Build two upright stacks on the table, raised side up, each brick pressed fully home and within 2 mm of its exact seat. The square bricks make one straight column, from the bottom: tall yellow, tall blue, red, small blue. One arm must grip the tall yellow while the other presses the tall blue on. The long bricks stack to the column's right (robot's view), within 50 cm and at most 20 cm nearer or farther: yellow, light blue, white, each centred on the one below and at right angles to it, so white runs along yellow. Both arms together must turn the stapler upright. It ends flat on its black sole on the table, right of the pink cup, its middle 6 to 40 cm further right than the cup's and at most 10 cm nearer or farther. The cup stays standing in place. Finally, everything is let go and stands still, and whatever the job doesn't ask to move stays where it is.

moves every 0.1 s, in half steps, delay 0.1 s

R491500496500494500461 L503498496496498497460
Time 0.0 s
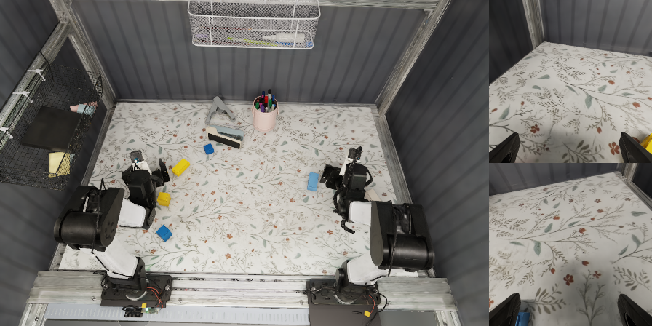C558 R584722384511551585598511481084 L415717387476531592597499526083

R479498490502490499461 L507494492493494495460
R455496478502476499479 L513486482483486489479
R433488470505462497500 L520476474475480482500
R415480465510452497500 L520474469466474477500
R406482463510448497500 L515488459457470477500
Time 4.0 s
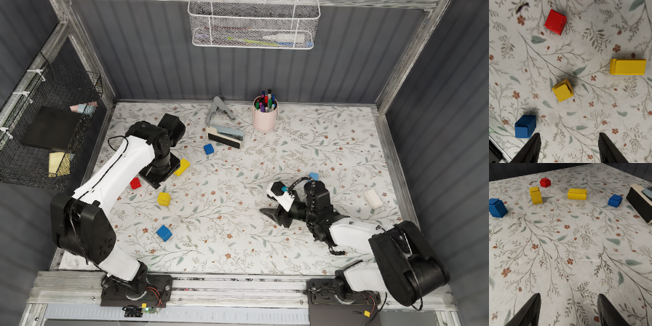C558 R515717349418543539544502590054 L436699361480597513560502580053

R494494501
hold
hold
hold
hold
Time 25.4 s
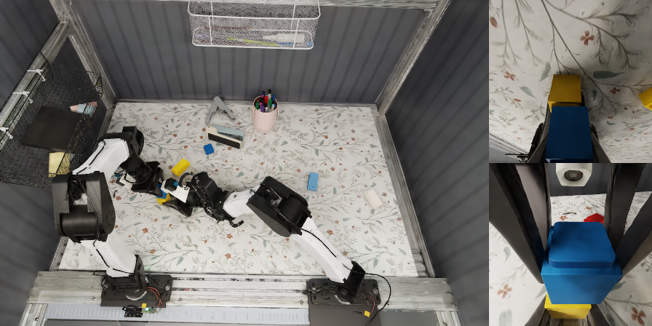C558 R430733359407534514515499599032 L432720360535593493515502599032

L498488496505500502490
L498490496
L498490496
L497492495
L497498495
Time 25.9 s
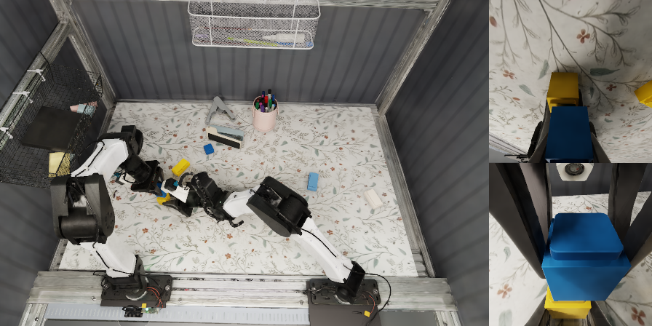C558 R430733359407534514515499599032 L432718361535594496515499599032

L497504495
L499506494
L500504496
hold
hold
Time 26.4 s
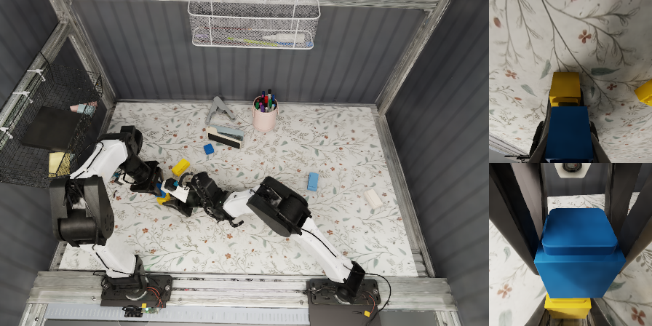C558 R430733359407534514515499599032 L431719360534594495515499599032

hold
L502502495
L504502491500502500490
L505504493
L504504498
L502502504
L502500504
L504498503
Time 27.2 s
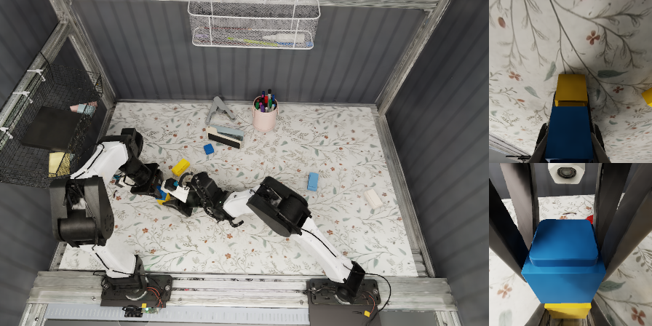C558 R430733359407534514515499599032 L432720359534594494515500599032

L504498503
L504498503
hold
hold
hold
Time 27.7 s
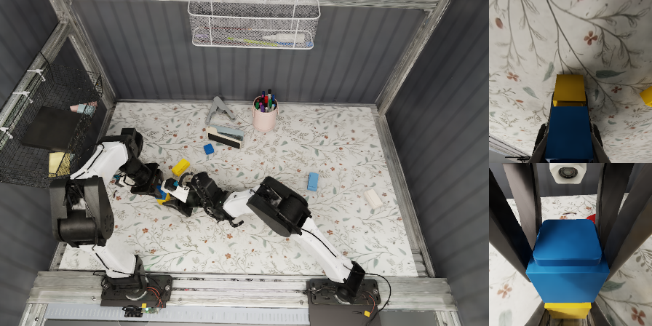C558 R430733359407534514515499599032 L432720359534594495516499599032

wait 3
L501502497498502501490
L501506497
L501508497496500500490
L500510496
L498510496
L498510496494500501490
L498514496494500501490
L497516495492500502490
L495522494490500503490
L491528491489500506490
L489536488488500506490
L486542487487502509490
L483550484483502511490
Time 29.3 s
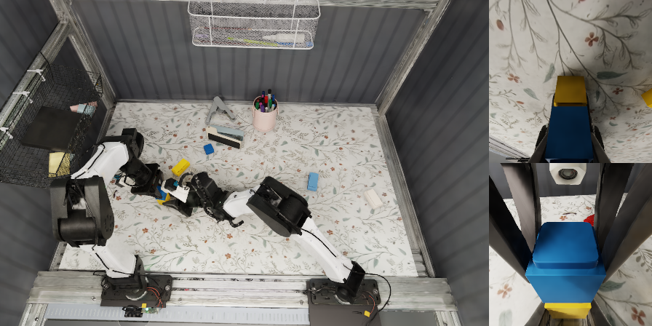C558 R430733359407534514515499599032 L431721359533594494516500599032

L482552482483502511490
L479556481482500514490
L476562479481502515490
L475566477480502517490
L472572476478502518490
L469574475476502519490
L471574474476502519490
L471574474476502519490
L471574474478502518490
L469574475478502518490
L471574474478502518490
L471574474478502518490
L471574474478502518490
L471574474478502518490
L474558480481502515490
L479542486485500510490
L486532489488500506490
L495522494490500503490
L501516497493502499490
L507512501494500497490
L509510500493500495490
L512510501495502494490
L512510501495502494490
L510510502495500494490
L510512502495500494490
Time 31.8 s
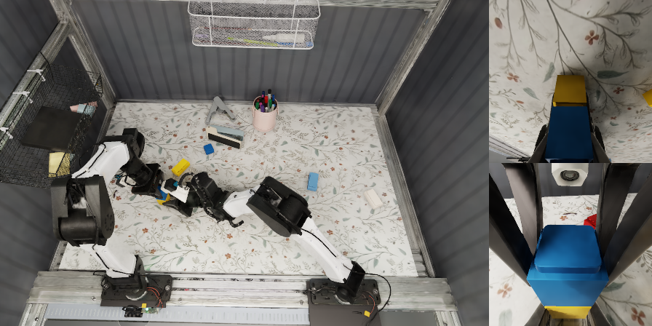C558 R430733359407534514515499599032 L432721359533594494517501599032

L510512502495500494490
L504524498492500497490
L497536495490500503490
L491544491488500506490
L486550489487500509490
L484552486485500510490
L483550484485500510490
L479554481482500514490
L475558482481500515490
L471562479480500517490
L468568478479500520490
L467568476479500520490
L467568476479500520490
L467568476479500520490
L467568476479500520490
L467568476479500520490
L467568476479500520490
L467568476479500520490
L467568476479500520490
L467568476479500520490
R500500500500500500523 L472556481482502518490
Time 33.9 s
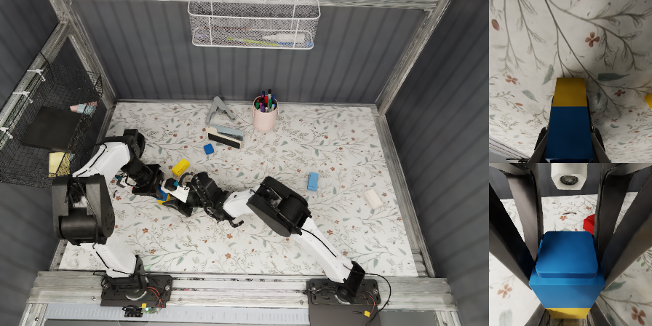C558 R430733359407534514515500599032 L432722359533594493517501599032

R500498500500500500523 L477544482487502514490
R500496500500500500518 L485534488490502512490
R493484504 L489522492493500508490
R502478504503500505500 L494512497496500505490
R510476502 L498500501498500501490
R533466499 L498500501500500500522
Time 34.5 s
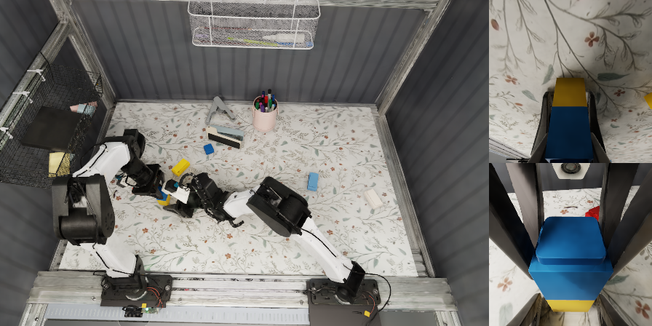C558 R431735359408536514515500599053 L432722359533594494517501599032

R555458497 L498500501500500500522
R573450498499504503500 L498500501500500500518
R577440505500506504500 L498498501
R582436519495516503500 L498490501
R581434526492522502500 L498484501
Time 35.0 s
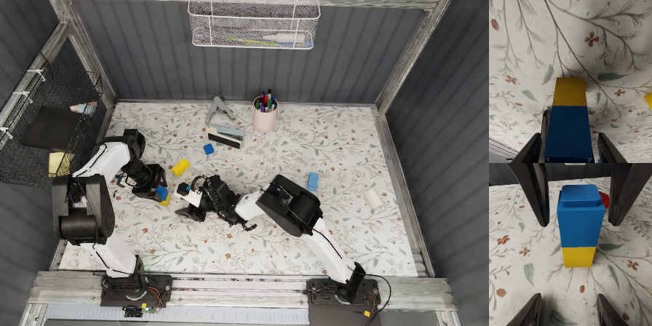C558 R446735355410541514517503599053 L432722359533594494517501599052

R557434527494522505500 L498482501
R559440532490528503500 L498462501
R568450535486534498500 L498444501
R567460533485532497500 L498444501
R574458538485536497500 L499442503499502503500
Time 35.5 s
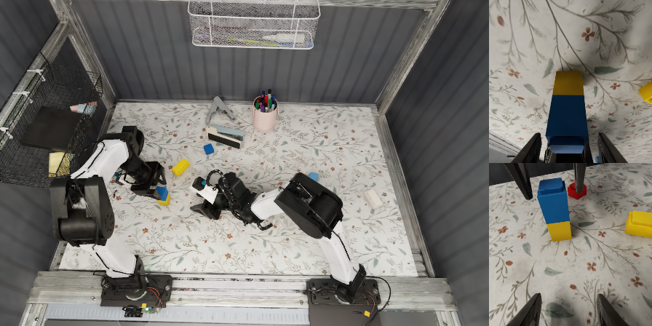C558 R460731357415548522530509595053 L432716360533594495517499599052

R578458538484538495500 L502444504496504505500
R570466531485534497500 L505450504496504505500
R574464534484536495500 L512462528497512508533
R578466534482538496500 L518476544495520512533
R574470529484534495500 L519486551496520513517
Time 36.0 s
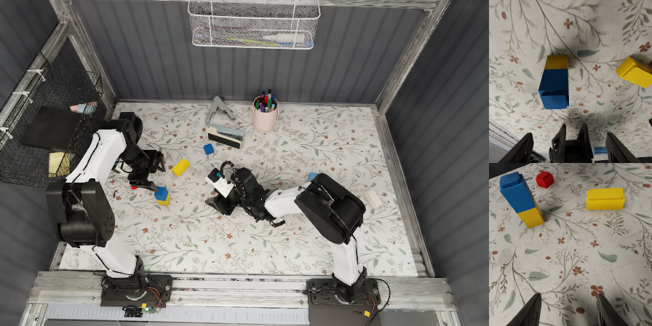C558 R473729360424557532548516586053 L434706366529596497522496598084

R576470530484536495500 L520502560497524515500
R576472530483536493500 L517508559498526519500
R576476526483534493500 L516510566500526518500
R584474527482536491500 L513532565502528521500
R588476527482538491500 L511552560502530521500
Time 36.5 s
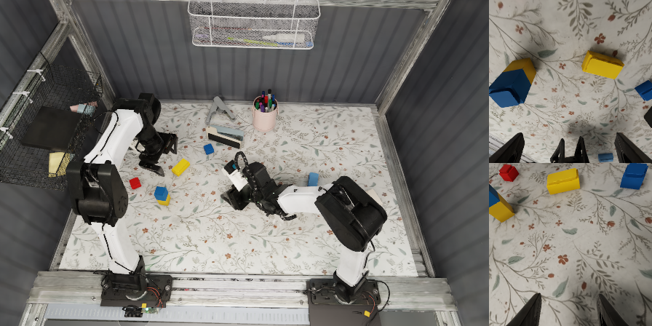C558 R488727364435566538564521574053 L439705380520598497538495593084

R581478521482536491500 L506558551500528522500
R583480520482536491500 L507570553504528521500
R584482519481536490500 L504574556508528520500
R579478522484534490500 L504574552510526520500
R584472527484538490500 L501566546508522516500
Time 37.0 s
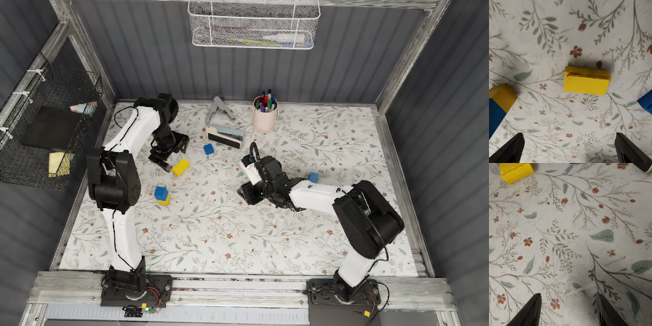C558 R503727366449577540579523557053 L442716387508600496553499585084

R585464530485540492500 L500558538507520514500
R572458530488534495500 L499546528506514511500
R575458531490536494500 L496536518502510508500
R580460528486536491500 L497530511498506505500
R571462529489534492500 L497528506497504504500
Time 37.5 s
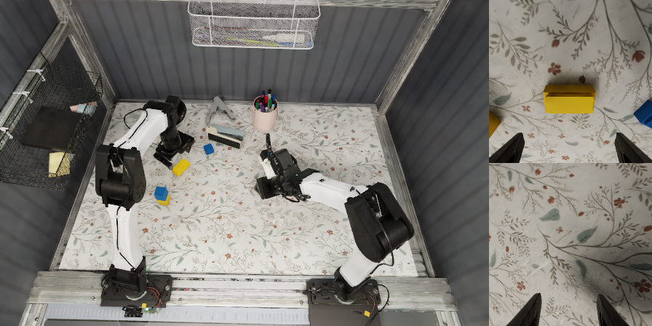C558 R520727369465586537591522535053 L442721392503600501560498580084

R578464529489536492500 L497528504496502505500
R584468527488538490500 L497526504
R575470522489534492500 L496526502496502505500
R581472526488536490500 L499522503
R584478524486536487500 L499512503
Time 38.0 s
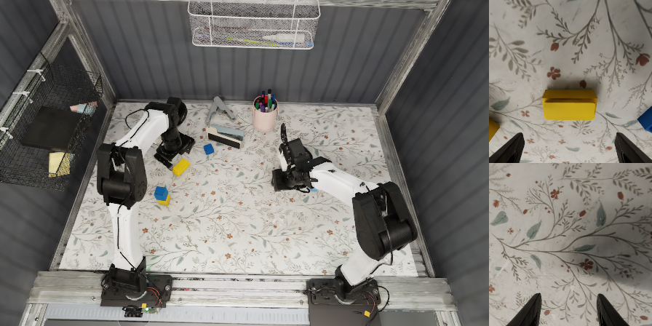C558 R533725371477591533597518517053 L442724392501600499560500580084

R575482524487532489500
R583490522484534486500
R583496518482534487500
R578494516484534486500
R574492516486530487500
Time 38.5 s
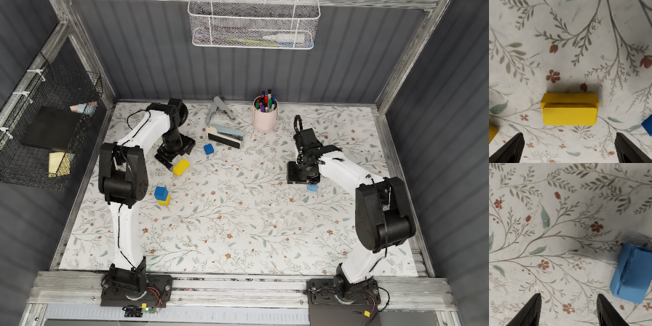C558 R548725375490596526599511497053 L442725392501600499561501580084

R561490514489526488500
R554488513491524491500
R549488513494522492500
R542488512495520491500
R536488513496516493500
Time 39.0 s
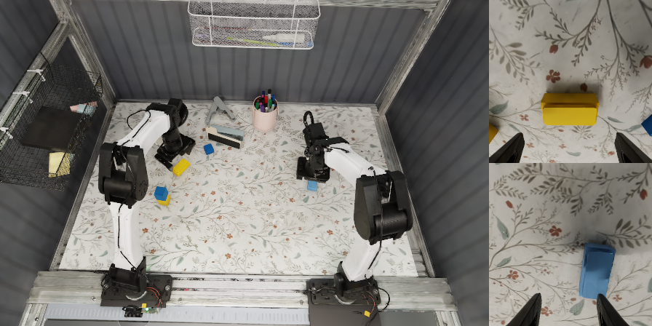C558 R556726376497598520599506486053 L442725392501600499561501580084

R533488512496516493500
R532486515499516494500
R534486514499516494500
R532486515499514494500
R527486513500512496500
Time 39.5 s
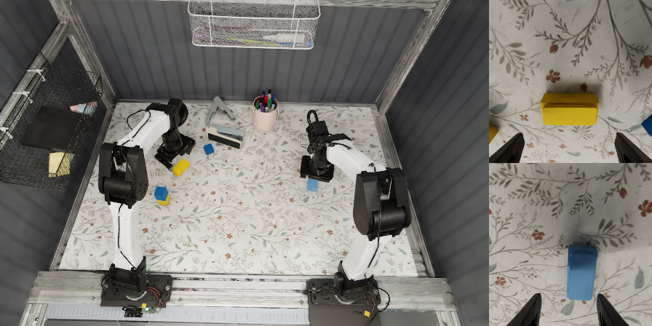C558 R560726376500599516598503481053 L442725392501600499561501580084

R520486512502510495500
R516486510503508496500
R514486511503508496500
R513486511503508496500
R513486511503508496500
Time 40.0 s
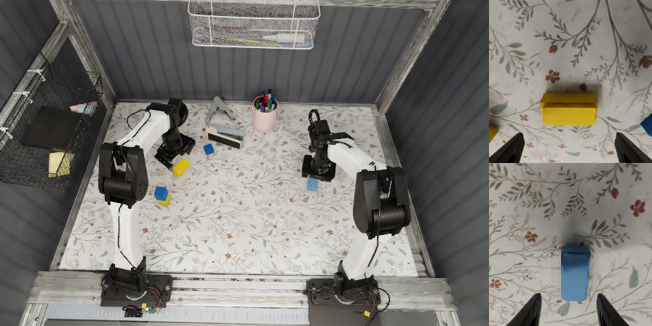C558 R561726376501599515598502479053 L442724392501600499561500580084

R510488511504508498500
R510494506
R505498502
hold
hold
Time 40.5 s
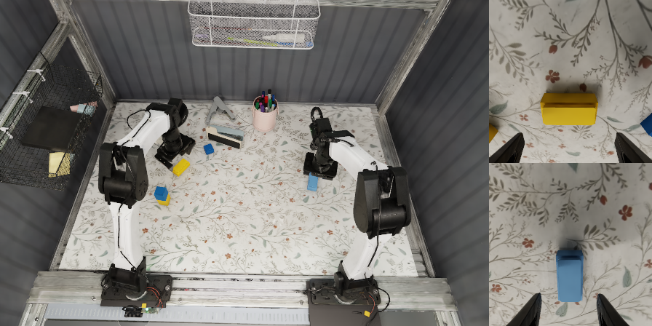C558 R562724377503599516597501476053 L442724392501600499561500580084

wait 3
L500506504505500504500
L499512507511500508500
L499530507513500511500
L497546504511500512500
L496540505511498508500
